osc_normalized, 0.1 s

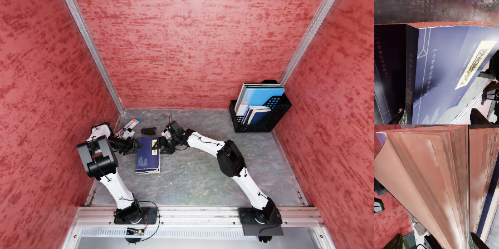R 322 227 99, -13 79 -59, 2 -60 -80, 60. L 321 337 108, 10 -71 -69, 4 -69 72, 59. Camera -119 62 883, 63 -1 -78, 0 -100 1

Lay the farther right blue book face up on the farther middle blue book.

[-0.002, 0.004, -0.038, 0.001, -0.004, 0.008, -0.32, -0.001, 0.008, -0.038, 0.001, 0.002, 0.008, -0.32]
